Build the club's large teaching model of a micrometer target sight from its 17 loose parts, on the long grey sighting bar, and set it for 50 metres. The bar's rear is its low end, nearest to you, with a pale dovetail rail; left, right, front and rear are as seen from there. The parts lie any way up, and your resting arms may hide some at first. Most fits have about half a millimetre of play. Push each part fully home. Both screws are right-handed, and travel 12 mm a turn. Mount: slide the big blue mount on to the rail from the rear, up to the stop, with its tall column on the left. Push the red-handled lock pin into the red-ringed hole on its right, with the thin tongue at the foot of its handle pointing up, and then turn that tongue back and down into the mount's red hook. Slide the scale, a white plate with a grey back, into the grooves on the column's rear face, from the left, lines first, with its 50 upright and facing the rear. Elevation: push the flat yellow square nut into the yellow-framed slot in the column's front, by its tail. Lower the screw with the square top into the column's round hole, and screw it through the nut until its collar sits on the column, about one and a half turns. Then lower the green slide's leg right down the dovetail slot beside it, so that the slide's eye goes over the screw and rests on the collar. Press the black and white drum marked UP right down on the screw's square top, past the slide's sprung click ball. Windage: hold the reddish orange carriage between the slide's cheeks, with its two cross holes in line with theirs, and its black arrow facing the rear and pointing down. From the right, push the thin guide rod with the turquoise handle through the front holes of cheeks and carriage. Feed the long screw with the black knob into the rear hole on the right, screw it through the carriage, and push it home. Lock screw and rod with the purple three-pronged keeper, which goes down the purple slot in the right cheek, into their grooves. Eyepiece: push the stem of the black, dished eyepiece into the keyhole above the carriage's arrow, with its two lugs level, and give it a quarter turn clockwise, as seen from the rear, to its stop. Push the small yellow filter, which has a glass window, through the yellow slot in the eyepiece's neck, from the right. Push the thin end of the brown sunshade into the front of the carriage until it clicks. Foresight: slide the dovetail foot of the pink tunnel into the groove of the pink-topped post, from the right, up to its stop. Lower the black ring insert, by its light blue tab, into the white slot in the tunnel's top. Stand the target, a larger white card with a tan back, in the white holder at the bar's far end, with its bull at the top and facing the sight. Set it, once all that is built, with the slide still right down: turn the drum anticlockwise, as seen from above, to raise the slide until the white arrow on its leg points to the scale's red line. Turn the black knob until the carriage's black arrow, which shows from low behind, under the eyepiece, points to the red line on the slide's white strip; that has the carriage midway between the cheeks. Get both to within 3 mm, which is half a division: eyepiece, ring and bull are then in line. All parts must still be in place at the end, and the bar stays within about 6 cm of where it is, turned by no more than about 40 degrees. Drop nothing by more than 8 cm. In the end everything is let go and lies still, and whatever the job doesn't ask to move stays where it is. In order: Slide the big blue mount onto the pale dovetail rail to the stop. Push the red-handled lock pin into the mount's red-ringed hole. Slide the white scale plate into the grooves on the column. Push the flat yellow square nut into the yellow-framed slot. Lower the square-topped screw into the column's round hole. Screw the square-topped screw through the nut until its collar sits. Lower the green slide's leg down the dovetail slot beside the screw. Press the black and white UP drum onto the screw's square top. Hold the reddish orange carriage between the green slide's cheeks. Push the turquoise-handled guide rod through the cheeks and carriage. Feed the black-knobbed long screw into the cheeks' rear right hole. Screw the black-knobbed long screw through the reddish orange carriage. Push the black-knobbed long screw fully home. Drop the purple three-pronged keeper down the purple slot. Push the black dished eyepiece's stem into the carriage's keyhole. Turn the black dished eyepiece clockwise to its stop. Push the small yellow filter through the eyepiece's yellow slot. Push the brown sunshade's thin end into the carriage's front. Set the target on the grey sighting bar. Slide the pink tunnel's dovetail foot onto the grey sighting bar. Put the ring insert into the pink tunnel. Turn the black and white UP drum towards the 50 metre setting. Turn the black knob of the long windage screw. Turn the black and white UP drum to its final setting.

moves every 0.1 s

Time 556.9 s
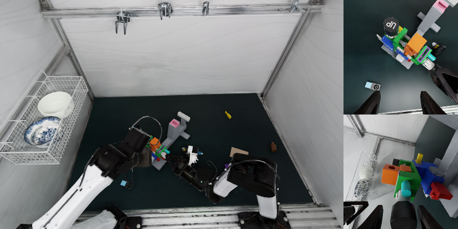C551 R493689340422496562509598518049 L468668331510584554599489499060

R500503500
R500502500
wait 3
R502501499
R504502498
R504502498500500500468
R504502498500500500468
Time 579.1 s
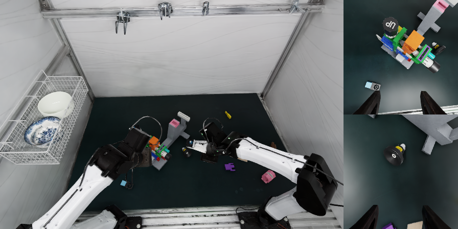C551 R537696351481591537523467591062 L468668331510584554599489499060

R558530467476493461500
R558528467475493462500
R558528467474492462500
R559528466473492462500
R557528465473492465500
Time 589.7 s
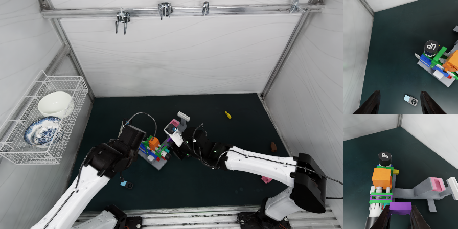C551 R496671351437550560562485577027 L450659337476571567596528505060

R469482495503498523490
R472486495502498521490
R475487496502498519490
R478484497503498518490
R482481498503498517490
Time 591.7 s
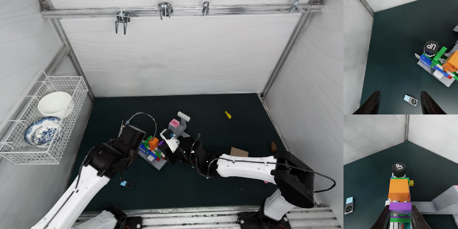C551 R486675348426535558562500579027 L450659337476571567596528505060

R499496501
R500498501
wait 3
R501502501
R501505501500500498490
R501507500
R501509501
R501510501499500497490
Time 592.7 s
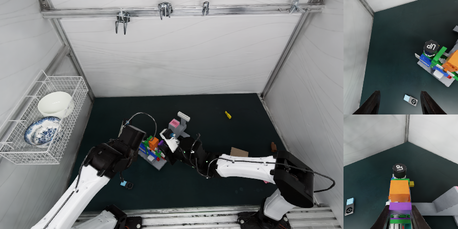C551 R486675349426534558561500579027 L450659337476571567596528505060

R501510501
R501508500
R501506500
R501505500
R501505500
R501505500
R501505500
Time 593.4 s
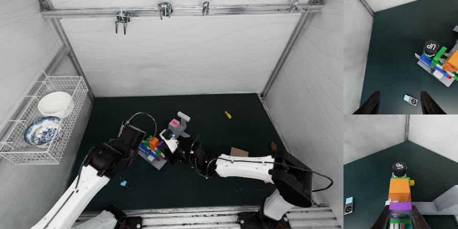C551 R486676349426535557561500579027 L450659337476571567596528505060

R502504500
R501503500
R502503500
R501503500
R501503500
R501502500
R501502500
R501502500
hold
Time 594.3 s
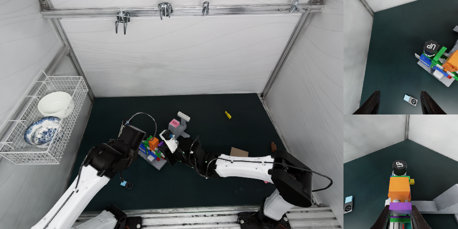C551 R486677349426536557562500579027 L450659337476571567596528505060

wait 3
R500501501
R500502501
R501504501499500499490
R501505501
R501506501
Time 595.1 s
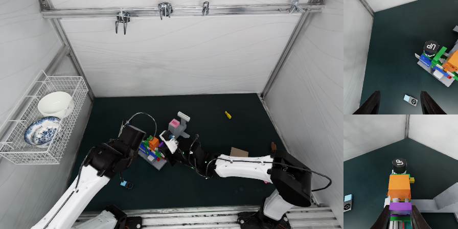C551 R486679348427537557561500579027 L450659337476571567596528505060

R501508501
R501510501499500499490
R501511500
R501509499
R501509499499500499490
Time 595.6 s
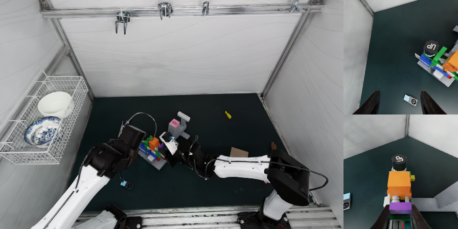C551 R486681348427538557561500579027 L450659337476571567596528505060

R502511499
R502511500
R502512500
R502513500
R502510500
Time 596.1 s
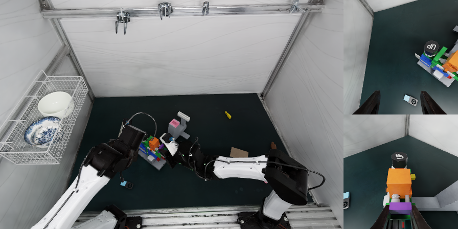C551 R486683348427538557561500579027 L450659337476571567596528505060

R502509500
R502509500498500498490
R501509499498500498490
R501509499498500498490
R501509499498500498490
R502509499498500498490
R502509499498500497490
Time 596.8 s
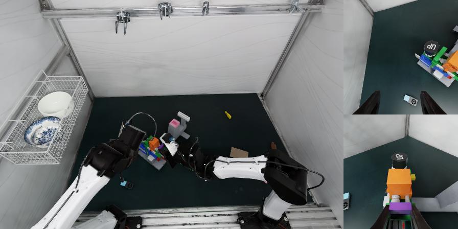C551 R486683349427537557561500579027 L450659337476571567596528505060

R502509499498500497490
R502509499498500497490
R502508499498500497490
R502508499498500497490
R502508499498500497490
R502508499498500497490
R502508499498500498490
R502508499498500498490
R502507499
R501507499
R501506499
R501506500
R501506500
R501506499
R501506499
R501506500
R501506500
R501506500
R501506500
R501506499
R501502500
R500499500500500500490
R500499500500500500529
R500499500500500500529
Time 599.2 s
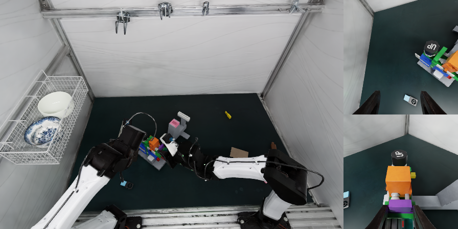C551 R487684349427538557562501578045 L450659337476571567596528505060

R499497500501500501520
R498496498
R499497499
R499497499
R499497499
R499497499
R506497493
R513496487
R524495478
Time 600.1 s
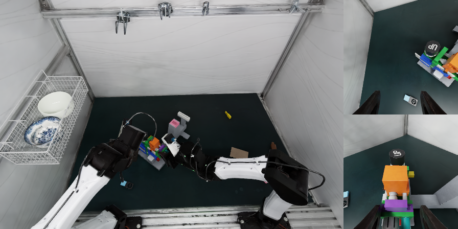C551 R489685347428539557562501578055 L450659337476571567596528505060

R531492471
R534485471502501502500
R529460478506502510500
R515445491509503516500
R517448504505509514513
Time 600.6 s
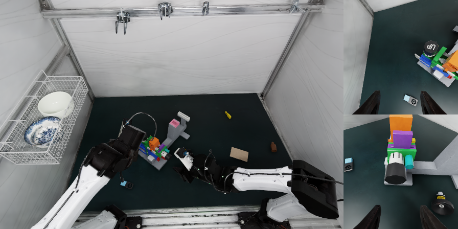C551 R505694335432551552560498580058 L450659337476571567596528505060

R523457514500515509513
R528468519497519506513
R528472523496521505506
R523478527496522505509
R519480528497522505507
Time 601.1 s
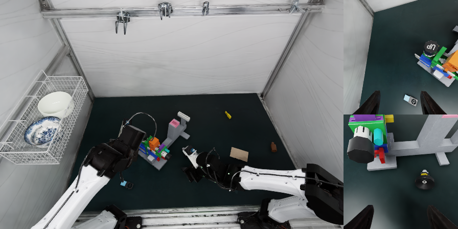C551 R516698337447564555571498570076 L450659337476571567596528505060

R514485531498521505507
R511493532498521505500
R504488529501517507500
R497485529504514508500
R489479531507511510500
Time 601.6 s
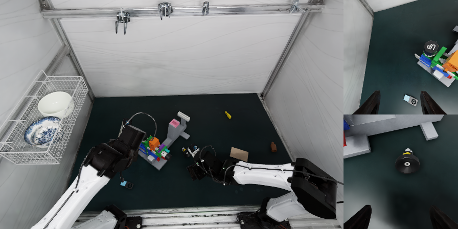C551 R526709341467577554583496556082 L450659337476571567596528505060

R486479533508511511500
R485478533508510512500
R483472531510509513500
R480468532511507514500
R477465532512506515500
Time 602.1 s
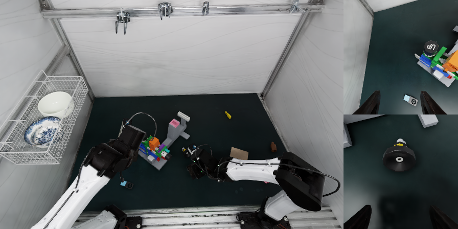C551 R528715344474581552586495551082 L450659337476571567596528505060

R477466532513506515500
R476466532513505515500
R475466531513505515500
R475466532513505515500
R475464531513505515500
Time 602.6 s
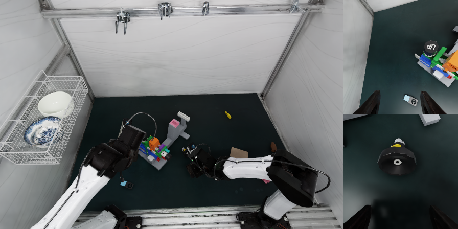C551 R527718346475582552586494550082 L450659337476571567596528505060

R477462529513504516500
R477460528513504516500
R477460527513504515500
R477460526513504515500
R477461525513504515500
